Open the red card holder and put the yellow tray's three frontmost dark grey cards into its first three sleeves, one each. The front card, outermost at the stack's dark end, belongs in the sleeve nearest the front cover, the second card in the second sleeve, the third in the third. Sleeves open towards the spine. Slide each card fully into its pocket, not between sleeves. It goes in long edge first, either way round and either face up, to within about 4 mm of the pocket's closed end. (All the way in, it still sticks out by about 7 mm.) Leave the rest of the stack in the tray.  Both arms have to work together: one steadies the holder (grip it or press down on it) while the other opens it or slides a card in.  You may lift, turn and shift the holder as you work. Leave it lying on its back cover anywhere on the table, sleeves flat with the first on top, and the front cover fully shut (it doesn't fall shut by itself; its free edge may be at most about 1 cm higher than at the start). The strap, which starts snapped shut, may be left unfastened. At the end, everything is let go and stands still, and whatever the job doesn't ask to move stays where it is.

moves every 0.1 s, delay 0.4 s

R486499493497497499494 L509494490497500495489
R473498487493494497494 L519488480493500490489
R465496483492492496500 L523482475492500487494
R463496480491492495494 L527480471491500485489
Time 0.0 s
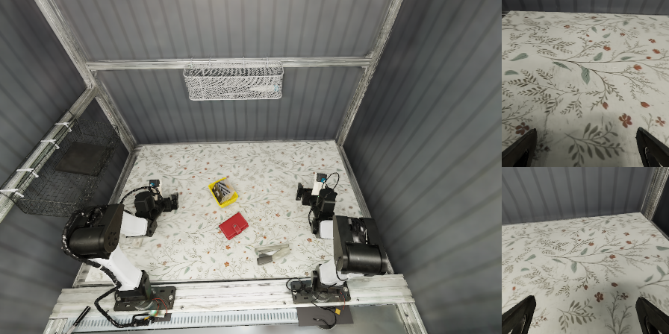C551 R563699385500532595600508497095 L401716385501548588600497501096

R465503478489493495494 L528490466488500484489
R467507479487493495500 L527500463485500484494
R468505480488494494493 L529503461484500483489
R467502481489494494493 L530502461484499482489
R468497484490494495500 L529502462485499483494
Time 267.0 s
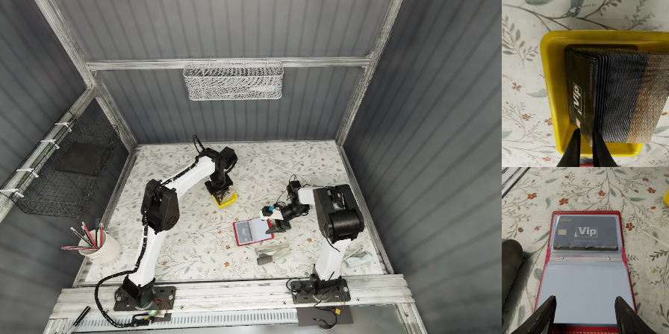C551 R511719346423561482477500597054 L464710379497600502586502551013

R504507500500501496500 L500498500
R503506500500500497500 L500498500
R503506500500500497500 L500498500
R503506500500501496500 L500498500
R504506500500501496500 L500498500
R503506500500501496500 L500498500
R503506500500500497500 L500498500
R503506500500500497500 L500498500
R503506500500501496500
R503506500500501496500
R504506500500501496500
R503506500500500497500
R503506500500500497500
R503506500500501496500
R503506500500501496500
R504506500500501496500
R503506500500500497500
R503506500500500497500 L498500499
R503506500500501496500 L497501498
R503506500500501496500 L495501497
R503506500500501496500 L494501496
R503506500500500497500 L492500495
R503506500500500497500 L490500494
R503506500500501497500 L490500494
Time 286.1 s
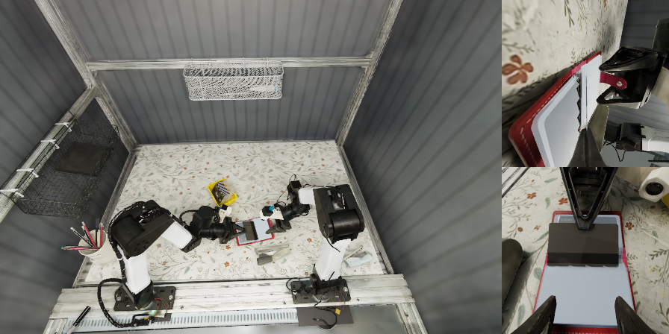C551 R512719347423561482477500597054 L492717340591538515537408510000

R502506499500500497500 L492496497500499503500
R502506499501500497500 L492494497
R503506499500500497500 L493491496
R503506499500500497500 L496490496
R502506499501500497500 L497491497500500500500
R502506499501500497500 L499493498
R503506499500500497500 L500495500501500498500
R503506499501500497500 L501495500
R503506499501500497500 L500495500
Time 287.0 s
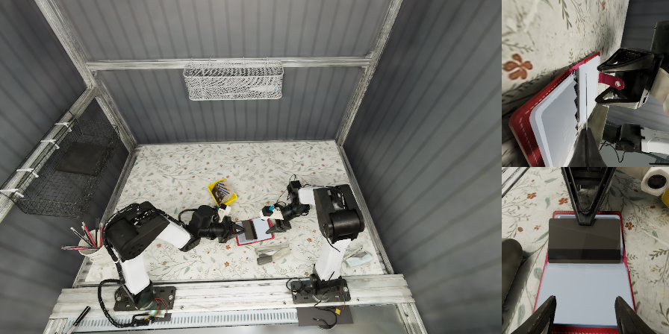C551 R512719347423561482477500597054 L491716341590540516538408511000

R502506499500500497500 L500496499
R503506499500500497500 L500496499
R503506499500500497500 L500497499
R502506499501500497500 L499497499
R503506499501500497500 L499497499
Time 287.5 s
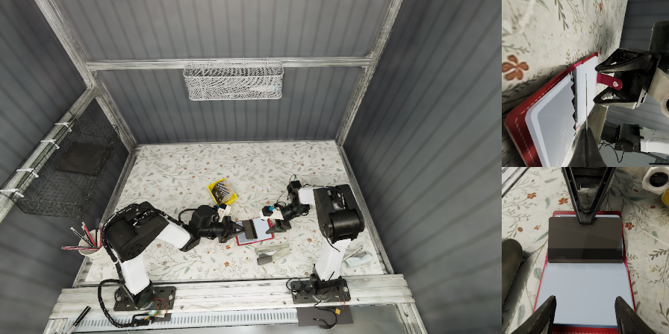C551 R512719347423561482477500597054 L491715341591539516538408510000

R503506499500500497500 L499498499
R503506499500500497500 L499498498
R502506499501500497500 L499499498
R502506499500500497500 L499499498
R503506499500500497500 L500498500
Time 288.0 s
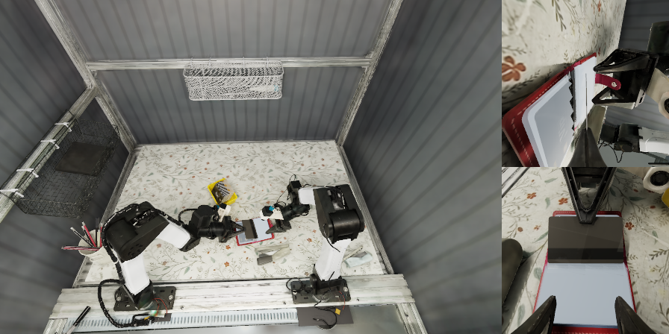C551 R512719347423561482477500597054 L491715341591538516537408510000

R503506499501500497500 L501497500
R503506499501500497500 L501497500
R503506499500500497500 L501497500
R502506499500500497500 L500497500
R502506499501500497500 L501497500
R503506499501500497500 L501498500
R503506499500500497500
R502506499500500497500
R502506499501500497500
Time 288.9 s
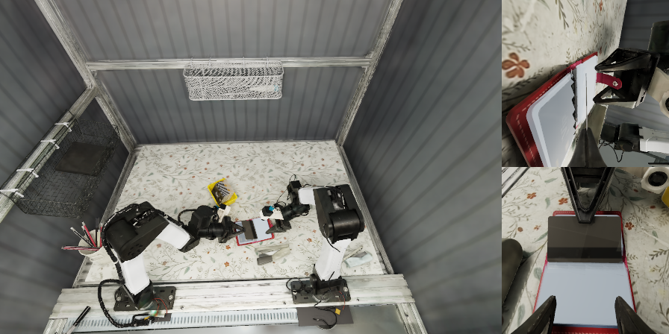C551 R512719347423561482477500597054 L491715341591538516537408511000

R503506499501500497500 L502499501
R503506499500500497500 L504500502
R503506499500500497500 L505500502
R502506499501500497500 L506500504
R502506499500500497500 L506500504
R503506499500500497500 L506501503
R503506499501500497500 L504503502
R503506499500500497500 L503503502
R502506499500500497500 L503503503
R502506499501500497500 L503503502
R503506499501500497500 L503504502
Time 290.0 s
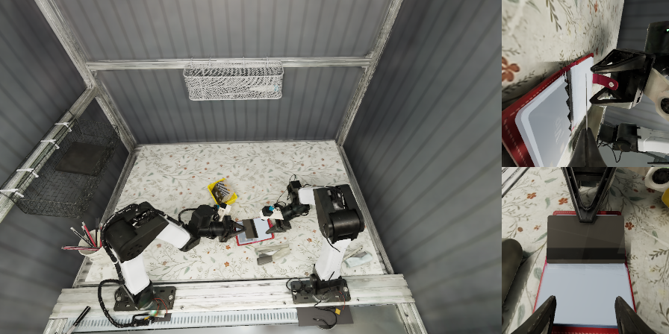C551 R512719347423561482477500597054 L492714341591538517536407510000

R503506499500500497500 L502505501
R503506499500500497500 L500505500
R503506499500500497500 L499503501
R502506499501500497500
R502506499500500497500
R503506499500500497500
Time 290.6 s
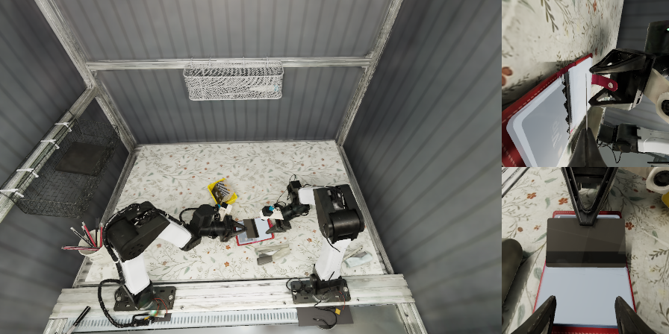C551 R512719347423561482477500597054 L492714341591538516536407510000

R503506499500500497500
R502506499500500497500
R502506499500500497500 L500502501
R503506499501500497500 L500504501500501500500
R503506499501500497500 L500504501
R503506499500500497500 L501502500
R503506499500500497500 L501501499
R502506499500500497500 L501502499
R502506499500500497500 L500503499
R502506499500500497500 L500503498
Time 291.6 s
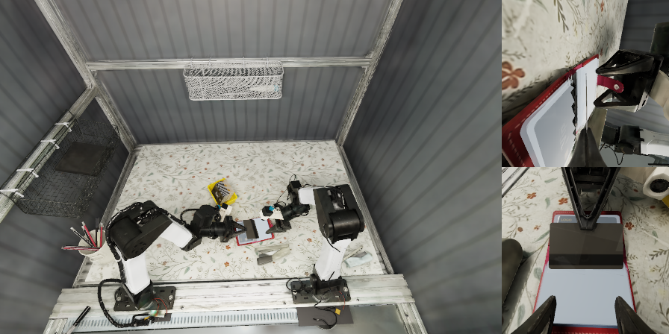C551 R512719347423561482477500597054 L492716342591538516537408511000

R503506499501500497500 L499503498
R503506499500500497500 L499503498
R502506499500500497500 L499503498
R502506499500500497500 L499503497
R502506499501500497500 L499503497
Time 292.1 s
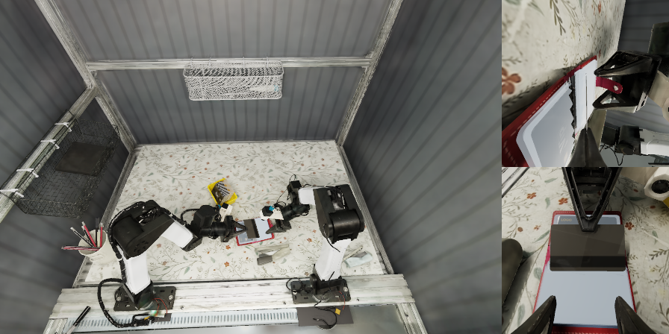C551 R512719347423561482477500597054 L493716342591537517536407510000

R503506499500500497500 L499503497
R503506499500500497500 L499503497
R503506499500500497500 L499503497
R502506499500500497500 L499503497
R502506499500500497500 L499502498
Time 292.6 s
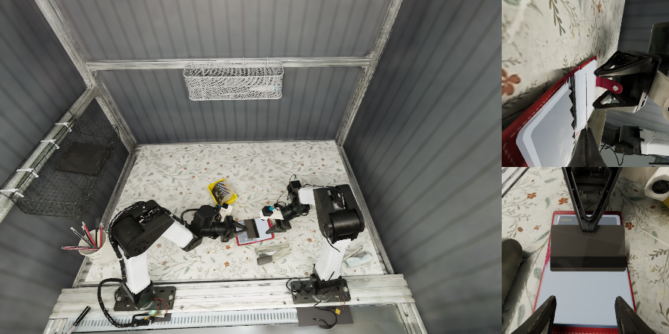C551 R512719347423561482477500597054 L493716342591537517536407509000

R503506499501500497500 L499502498
R503506499500500497500 L499502498
R502506499500500497500 L499502499
R502506499500500497500 L499502499
R502506499500500497500 L499502499
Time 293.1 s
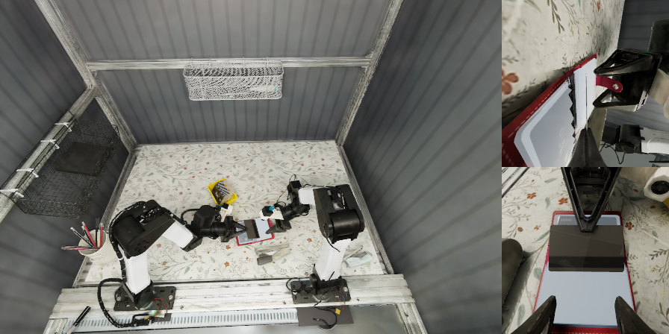C551 R512719347423561482477500597054 L493716342592537516536407509000

R502506499500500497500 L499502499
R503506499500500497500 L499502499
R503506499500500497500 L499502499
R502506499500500497500 L499502499
R502506499500500497500 L499502500
R502506499501500497500 L499502499
R503506499501500497500 L499502499
R503506499500500497500 L499502499
R502506499500500497500 L499502500
R502506499500500497500 L499502500
R503506499500500497500 L498502499
R503506499500500497500 L496501499
R502506499500500497500 L497501499
R502506499500500497500 L497501498
R503506499501500497500 L497501499
R503506499500500497500 L497501499
R502506499500500497500 L497501499
R502506499500500497500 L497501498
R503506499500500497500 L497501499
R503506499500500497500 L497501499
R502506499500500497500 L498501500
R502506499500500497500
R502506499500500497500
R503506499500500497500
R502506499500500497500
R503506499501500497500 L500499502500501500500
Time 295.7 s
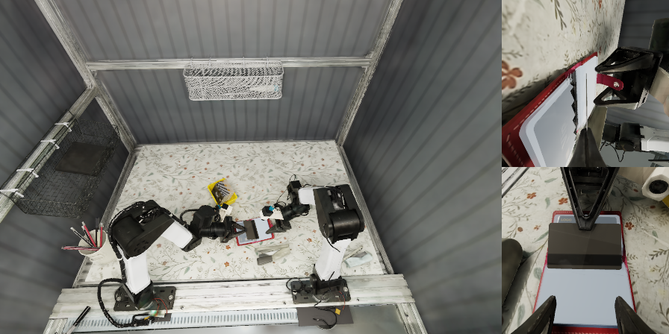C551 R512719347423561482477500597054 L492717341591538515537407510000

R502506499500500497500 L500499503500503500500
R502506499500500497500 L500499503
R502506499500500497500 L502496503
R503506499500500497500 L503495503
R503506499500500497500 L504495503
R502506499500500497500 L504495503
R502506499500500497500 L504495503
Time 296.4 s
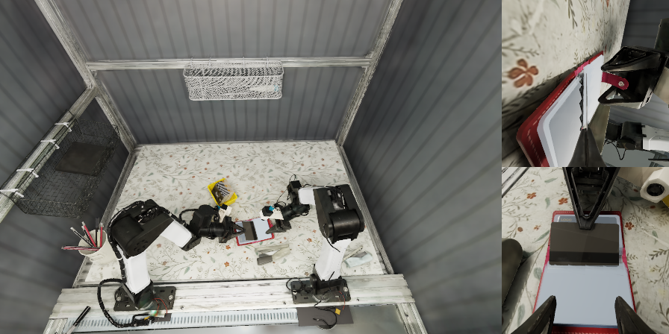C551 R512719347423561482477500597054 L491717341591539513538408511000

R503506499500500497500 L503495503
R503506499501500497500 L503496503
R502506499500500497500 L502496502
R502506499500500497500 L502496502
R503506499500500497500 L502496502
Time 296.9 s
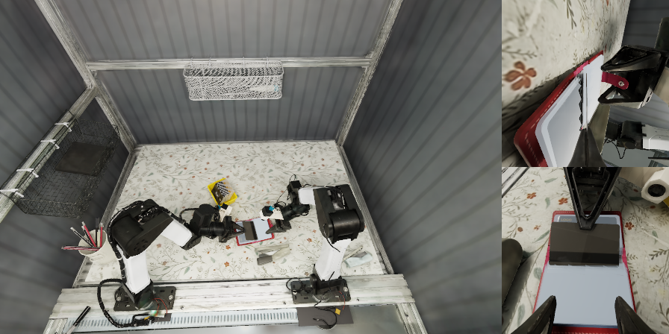C551 R512719347423561482477500597054 L491717341591539512538408511000

R503506499500500497500 L502496502
R503506499500500497500 L502496502
R502506499500500497500 L502496502
R502506499501500497500 L502497502
R503506499500500497500 L502496502
R503506499500500497500 L502497502
R502506499501500497500 L501497502
R503506499500500497500 L501497502
R503506499500500497500 L501498501
R503506499500500497500 L501498501
R502506499500500497500 L501498501
R502506499501500497500 L500498502
R503506499500500497500 L500498501
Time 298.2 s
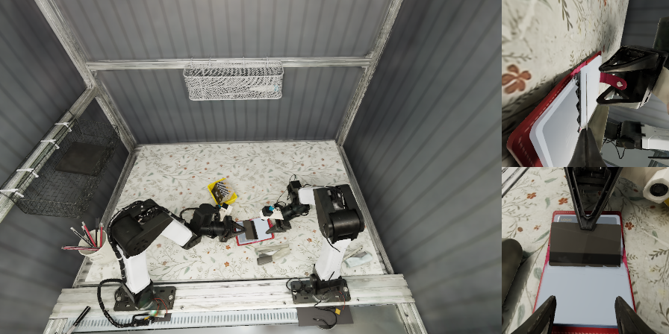C551 R512719347423561482477500597054 L492717341591538512537408510000

R502506499500500497500 L500498501
R502506499501500497500 L501498501
R503506499501500497500 L501498501
R503506499500500497500 L499498499501499500500
R502506499500500497500 L496498498501498501500
R502506499500500497500 L495497498
R502506499500500497500 L494495498
R503506499501500497500 L494493498
R503506499500500497500 L494492497
R502506499500500497500 L497496495
R502506499500500497500 L499501494497500502500
R503506499500500497500 L500506495496500502500
R503506499501500497500 L501507496496500502500
R502506499500500497500 L501507496496500502500
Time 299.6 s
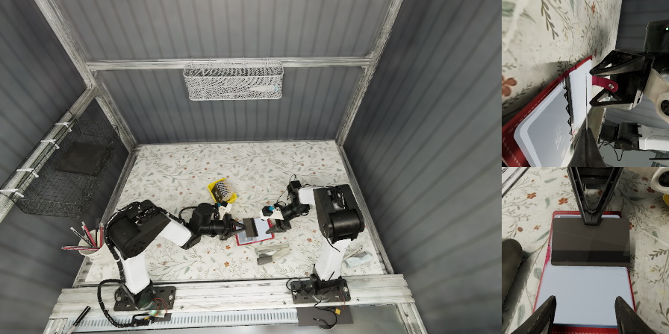C551 R512719347423561482477500597054 L492713343592536515535407507000

R502506499500500497500 L501508496495500503500
R502506499500500497500 L500509496495500503500
R503506499500500497500 L499509495495500503500
R503506499501500497500 L498510495494501503500
R502506499500500497500 L498510494494501503500
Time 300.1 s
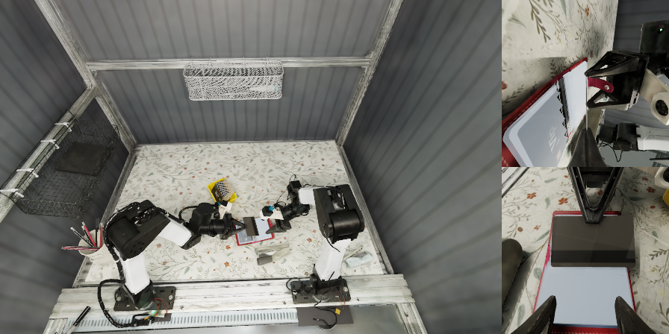C551 R512719347423561482477500597054 L492713343592535516535406506000

R502506499500500497500 L498510495495501503500
R502506499500500497500 L498508495495501503500
R503506499500500497500 L499506495496501502500
R502506499500500497500 L499503496
R503506499500500497500 L500501498
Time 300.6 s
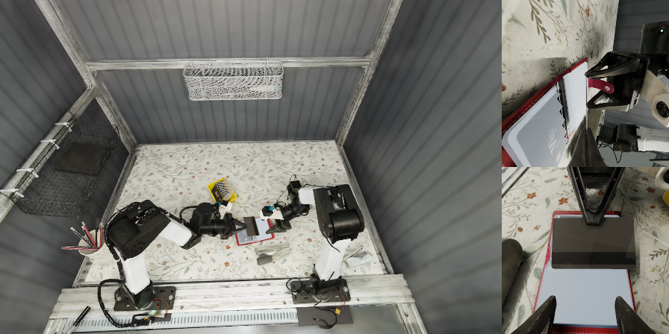C551 R512719347423561482477500597054 L492714343592537516536407507000

R503506499500500497500
R502506499500500497500
R502506499500500497500
R503506499500500497500
R503506499500500497500
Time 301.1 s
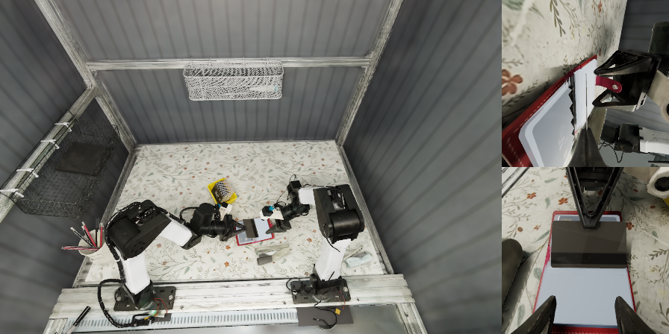C551 R512719347423561482477500597054 L492715342591539514537408510000

R502506499500500497500
R502506499500500497500 L500500500
R503506499500500497500 L500501500
R503506499500500497500 L500502499
R502506499500500497500 L500503499
R502506499500500497500
R503506499500500497500 L501501500
R503506499500500497500
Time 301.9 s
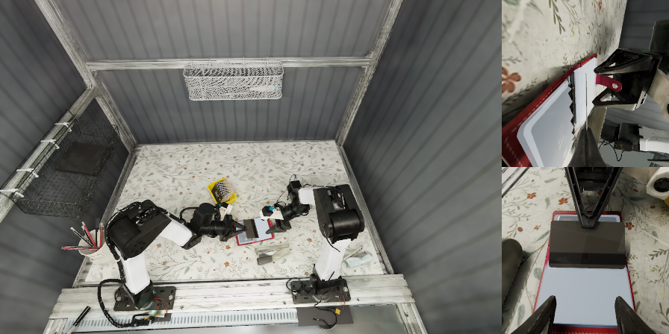C551 R512719347423561482477500597054 L492716342591539513538408511000

R502506499500500497500 L500502500
R502506499501500497500
R503506499500500497500
R503506499500500497500
R502506499500500497500
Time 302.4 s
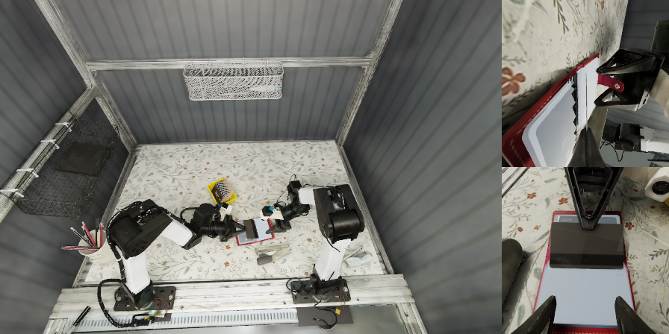C551 R512719347423561482477500597054 L492716342591539513537408510000

R503506499500500497500
R502506499500500497500
R502506499500500497500
R503506499501500497500
R503506499501500497500
R503506499500500497500 L499502499
R502506499500500497500 L499502499
R502506499500500497500 L499502499
R503506499500500497500 L499502499
R502506499501500497500 L499502499
R502506499501500497500 L499502499
R503506499500500497500 L499502499
R503506499500500497500 L499501499
R502506499500500497500 L499502499
R502506499500500497500 L498502499
R503506499501500497500 L497502499
R503506499500500497500 L497502499
R502506499500500497500 L497502499
R502506499500500497500 L497502498
R503506499500500497500 L498502498
R503506499500500497500 L498502498
R502506499500500497500 L498501499
R502506499500500497500 L498501500
R503506499500500497500
R503506499500500497500
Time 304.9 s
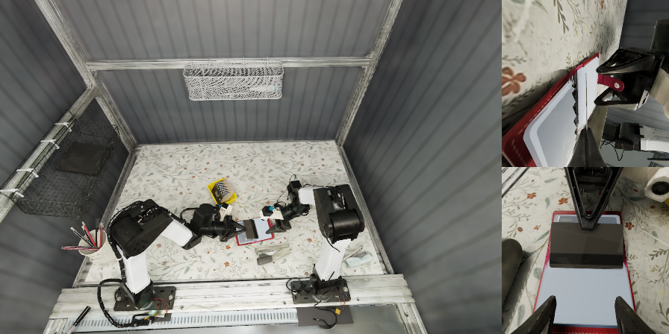C551 R512719347423561482477500597054 L492716341592538513537408510000

R502506499500500497500
R502506499501500497500 L501501501
R502506499500500497500 L502501501
R503506499500500497500 L504501502
R503506499500500497500 L505501502
R502506499500500497500 L507499502
R502506499500500497500 L509498503
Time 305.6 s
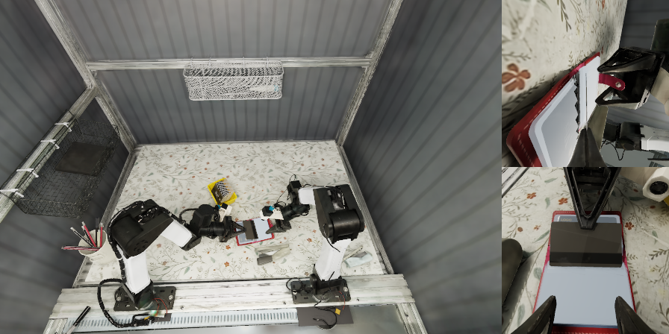C551 R512719347423561482477500597054 L491717341591538514537408510000

R502506499501500497500 L510498503
R502506499500500497500 L512497503
R502506499500500497500 L512497503
R503506499500500497500 L512497503
R502506499500500497500 L512497503
R502506499500500497500 L512497503
R502506499500500497500 L512497503
R502506499500500497500 L511497503
R502506499500500497500 L511497503
R502506499501500497500 L511497502
R502506499500500497500 L507498501
R502506499500500497500 L504498500
R502506499500500497500 L501498500
R502506499500500497500 L500498499
R502506499501500497500 L498498499
R502506499500500497500 L498496499
R502506499500500497500 L498494500
R502506499500500497500 L500493500
R502506499500500497500 L501493500
R502506499500500497500 L503493499
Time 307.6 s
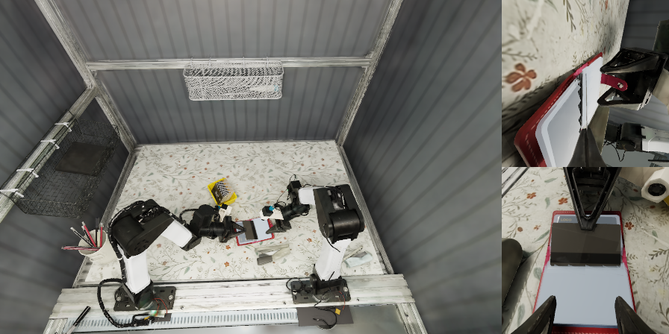C551 R512719347423561482477500597054 L491717341591539514537408511000

R502506499500500497500 L503493500
R502506499500500497500 L503493501
R502506499500500497500 L503493501
R502506499500500497500 L502493501
R502506499500500497500 L503493501
R502506499501500497500 L503493501
R502506499500500497500 L502493501
R502506499500500497500 L502494502
R502506499500500497500 L502494503
R502506499500500497500 L502496503
R502506499501500497500 L502497502
R502506499500500497500 L501498501
R502506499500500497500
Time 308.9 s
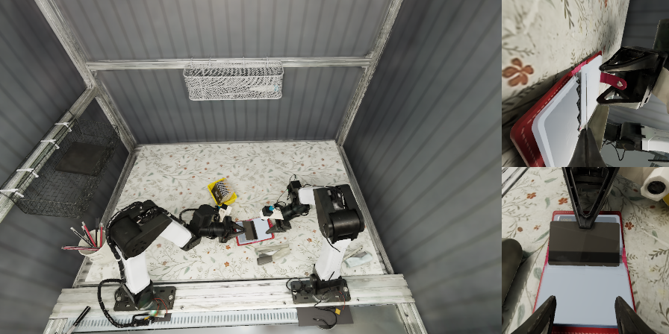C551 R512719347423561482477500597054 L492716341591539514538408511000

R502506499501500497500
R502506499500500497500 L500500500
R502506499500500497500 L500501500
R502506499500500497500 L500502500
R502506499500500497500 L500502500
R502506499500500497500 L500503500
R502506499501500497500 L500504500
R502506499501500497500 L500504500
R502506499500500497500 L500504500
R502506499500500497500 L500505500
R502506499500500497500 L500505500
R502506499501500497500 L500505500
R502506499501500497500 L500506499
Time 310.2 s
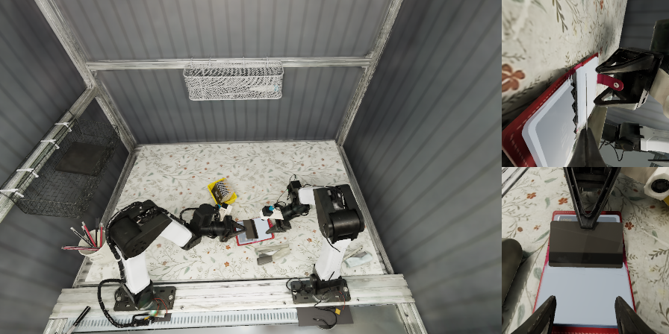C551 R512719347423561482477500597054 L492716341591538514537408510000

R502506499500500497500 L499505499
R502506499500500497500 L499503499
R502506499500500497500 L499502499
R502506499500500497500 L499502499
R502506499500500497500 L500503499
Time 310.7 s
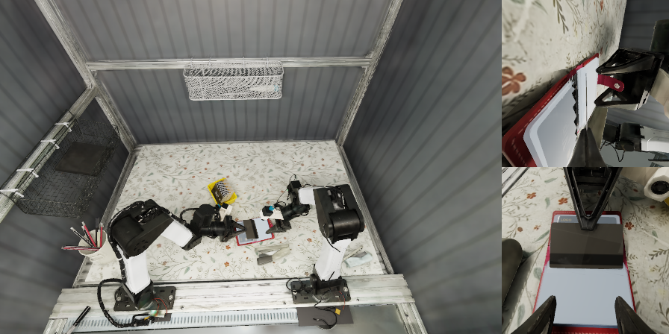C551 R512719347423561482477500597054 L492716342592538514537407509000

R502506499501500497500 L501504500
R502506499500500497500 L502504500
R502506499500500497500 L504504500
R502506499501500497500 L505503500
R502506499500500497500 L507502501
R502506499500500497500 L509501501
R502506499501500497500 L511500501
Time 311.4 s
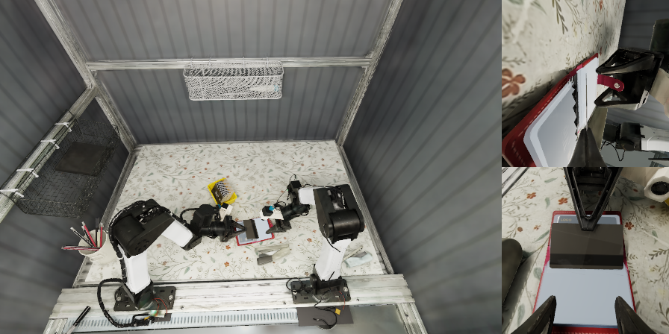C551 R512719347423561482477500597054 L492717342592537514536407509000

R502506499500500497500 L511500501
R502506499500500497500 L511500501
R501506498501500497500 L510500500
R501506498501500497500 L510500500
R501506498500500497500 L508500501
R502506498500500497500 L507500501
R502506498501500497500 L506500501
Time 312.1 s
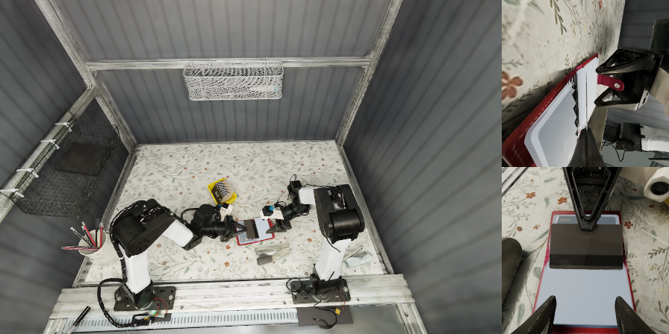C551 R512719347423561482477500597054 L493717342592537514536407508000

R501506498501499497500 L506500501
R501506498500499497500 L507501501498499502508
R501506498500500497500 L508502501498499503500
R502506498501500497500 L511504501497499504500
R501506498501500497500 L513505501497500505500
R501506498500499497500 L515506501497499507500
R501506498500499497500 L516506501497499508500
R502506498500500497500 L516506501497499507500
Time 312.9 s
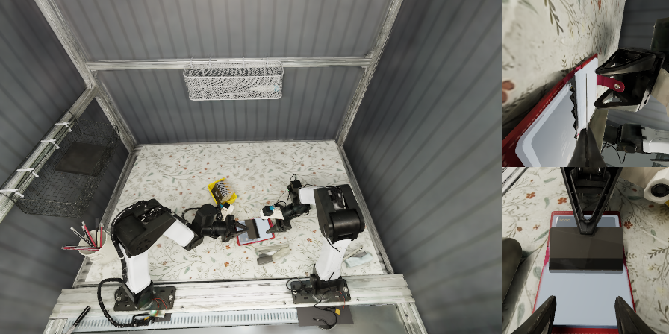C551 R512719347423561482478500597054 L494717342592538514537407508001

R501506498501499497500 L516506501497499507500
R500506497500499497500 L515505501498499506500
R500506497500499497500 L510506500498499505500
R500506497500499497500 L505506499499499505500
R500506497500499497500 L503506499499499504500
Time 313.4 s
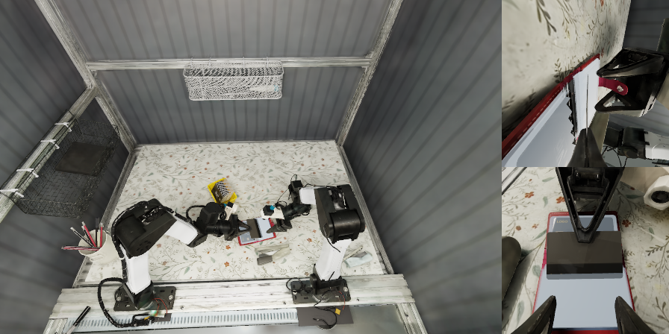C551 R513718347423561483479500598054 L497717343590542512541409510001

R500506497500499497500 L503506499499499504500
R500506497500499497500 L503506499499499504500
R500506497500499497500 L503506499499499504500
R500506497500499497500 L503506498499499504500
R500506497500499497500 L503506499499499504500
R500506497500499497500 L503506499499499504500
R499506497500499497500 L503506499499499504500
R500506496500499497500 L503506498499499504500
R500506496500499497500 L501503499499499503514
R500506497500499497500 L498500499500500501506
R500506496500499497500 L497497499
R500506496500499497500 L496495500
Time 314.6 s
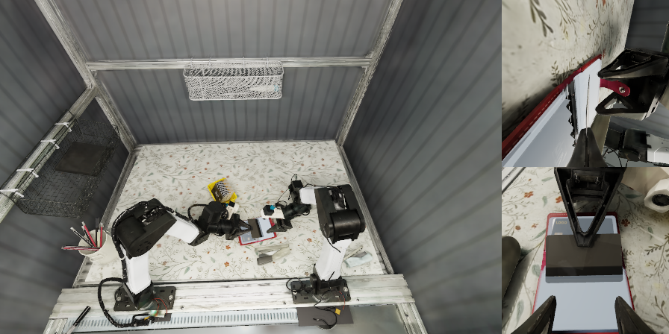C551 R513718348423561483479500598054 L498717343590543512542410510001

R500506496500499497500 L498493499
R500506497500499497500 L498493498
R500506497 L498493498
R500506497500499497500 L498493498
R500506496500499497500 L498493498
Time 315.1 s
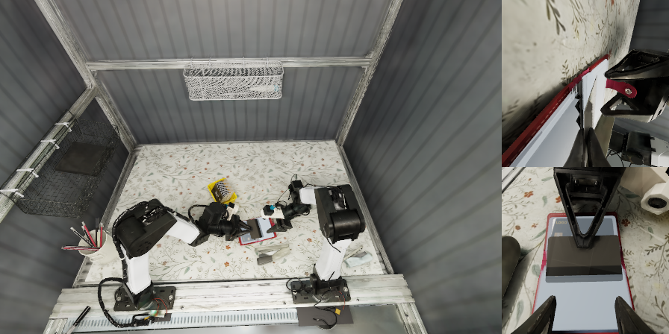C551 R513719348423561483479499598054 L498719343588545513544411511005

R500506496 L498493498
R500506496500499497500 L498493498
R500506497500499497500 L498493499
R500506497500499497500 L499493499
R500506497500499497500 L500493500
R500506497 L502494501
R500506497 L502495501
R500506497500499497500 L502496501
R500506497500499497500 L502496501
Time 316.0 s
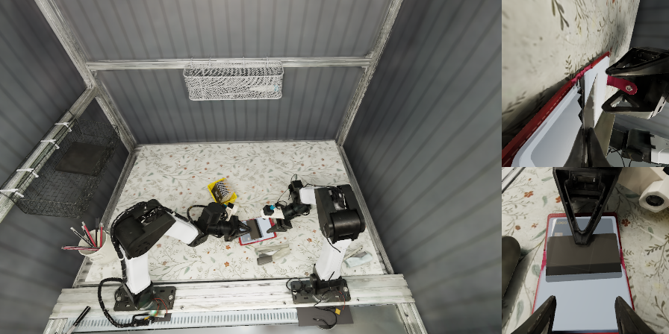C551 R513719348423561483479499598054 L497719342588545512544411511005

R500506496500499497500 L502496501
R500506497500499497500 L502497501
R500506497500499497500 L502497501
R500506497500499497500 L502497501
R500506497500499497500 L502497501
R500506496500499497500 L502497501
R500506496500499497500 L502498501
R500506497500499497500 L502498501
R500506496500499497500 L502498501
R500506496500499497500 L502498501
R500506497500499497500 L502498501
R500506497500499497500 L502498502
R500506496500499497500 L501498502
R500506497500499497500 L500498501500497500500
R500506497500499497500 L498499500500496500500
R500506497500499497500 L497499501500493500500
R500506496500499497500 L495499502500491500500
R500506497500499497500 L494500501501490500500
R500506497500499497500 L493500502501490500500
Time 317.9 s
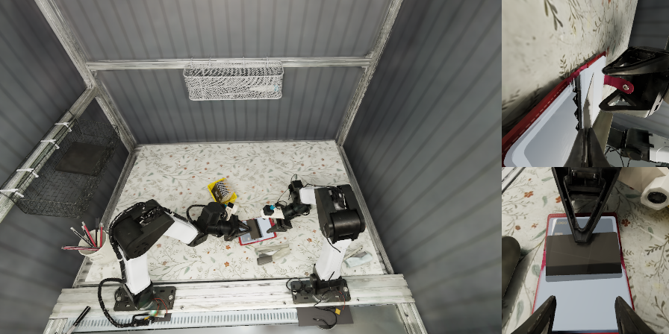C551 R513718348423561483479499598054 L497718342589545512543411511005

R500507497500499497500 L493502502500492500500
R500507497500499497500 L494503502500493500500
R500507497500499497500 L494503501500494501500
R500507497500499497500 L494504502500495501500
R500507497500499497500 L494504502500495501500
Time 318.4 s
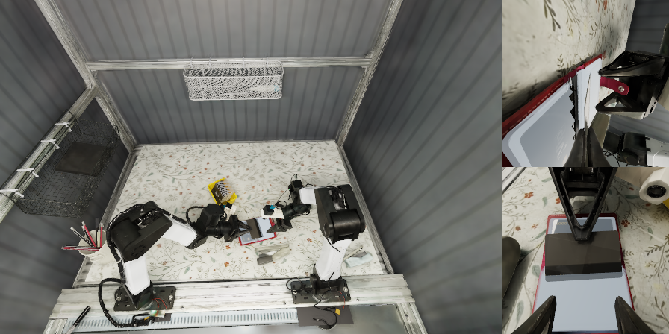C551 R513718348422561483479500598054 L497716342588544518542410513005

R500507497500499497500 L495504501500496501500
R500507497500499497500 L496504501499497501500
R500507497500499497500 L497504500
R500507497500499497500 L498504500
R500507497500499497500 L498504499
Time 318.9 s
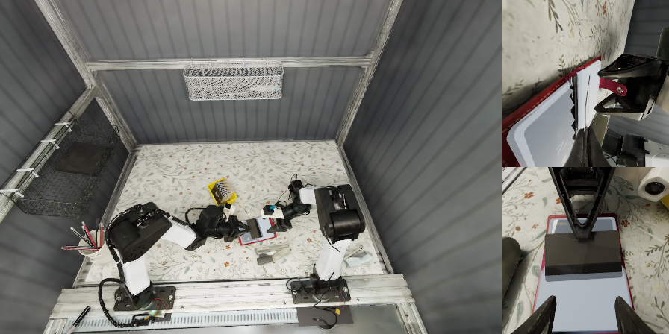C551 R513718348422561483479500598054 L496716342588543521541410513005

R500507497500499497500 L498504499
R500507497500499497500 L498504499
R500507497500499497500 L499503499
R500507497500499497500 L499503499
R500507497500499497500 L499503499
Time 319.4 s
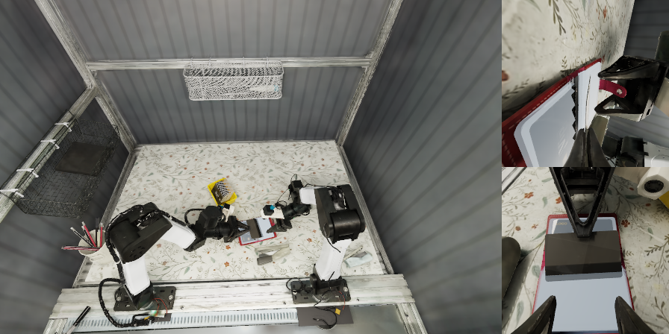C551 R512718348423561483479500598054 L496716342587544522541410514005

R500507497500499497500 L499503499
R500507497500499497500 L500503499
R500507497500499497500 L500503499
R500507497500499497500 L500503499
R500507497500499497500 L499503499
R500507497500499497500 L499503499
R500507497500499497500 L500502499
R500506497500499497500 L500502499
R500507497500499497500 L500502499
R500507497500499497500
R500507497500499497500
R500507497500499497500
R500507497500499497500 L499501500
R500507497500499497500 L498502500500500501500
R500507497500499497500 L498502499
R500507497500499497500 L498502499500500502500
R500506497500499497500 L498502499
R500507497500499497500 L498501499
R500506497500499497500
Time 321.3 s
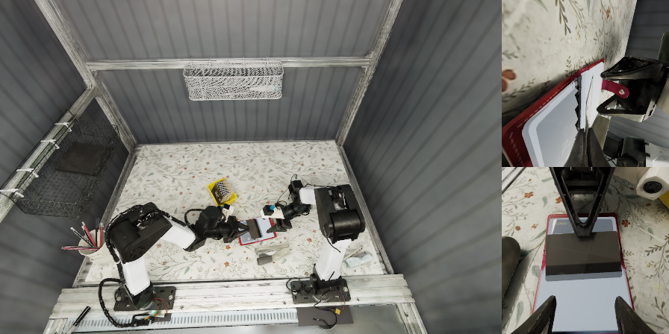C551 R512718348423561483479500598054 L495717342587545522542411515005

R500506497500499497500
R500507497500499497500
R500506497500499497500
R500506497500499497500
R500506497500499497500
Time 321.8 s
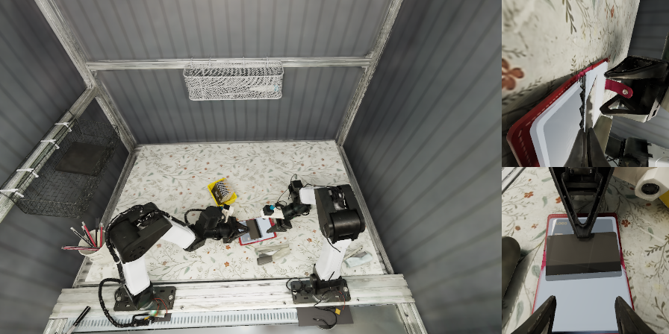C551 R512718348423561483479499598054 L495718342586546521543411515005

R500506497500499497500
R500506497500499497500 L500500500500500500495
R500506497500499497500 L500500500500500500495
R500506497500499497500
R500506497500499497500
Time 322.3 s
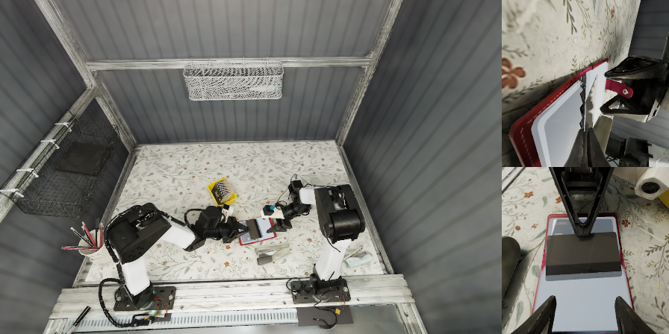C551 R512718348423561483479499598054 L495718342586546522544411515003

R503501498500498497500
R506495499500496497500 L501499501499500499508
R513491501500496497500
R518488502500497498500 L501500501
R517490501 L502500501500502499500
R511492498499498503500 L502500501
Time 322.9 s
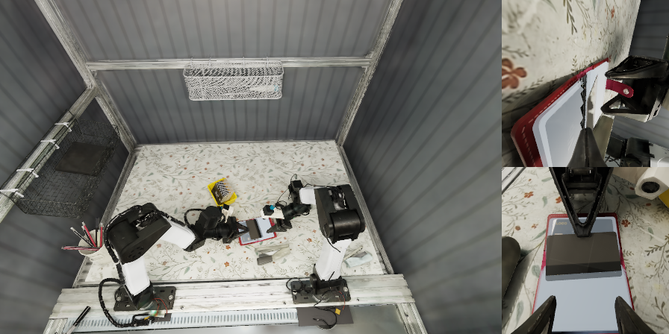C551 R513718348424562483478499597054 L494718342586546522544412514001

R500496496498498505500 L502501502
R494499496498498506500 L502501502
R492496498499499507500 L502501502
R491498499499500507500 L502502501500502500500
R491500499499500507500 L502503501
